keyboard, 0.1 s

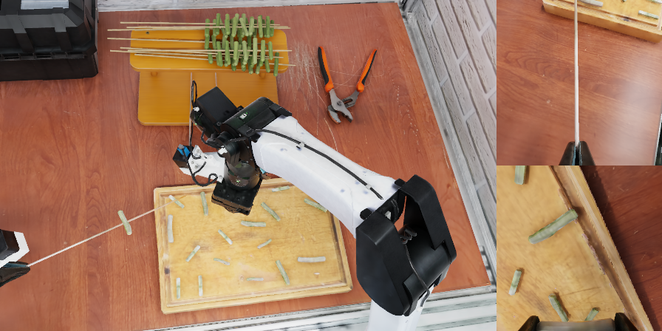R 61 787 295, 0 100 -1, 33 1 94, 53. L -280 768 149, 62 71 33, 48 0 -88, 1. Camera 872, 9 91 40, 99 -10 0

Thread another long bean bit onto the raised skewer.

R> a14 r1 w3 q8 x3 L> x1
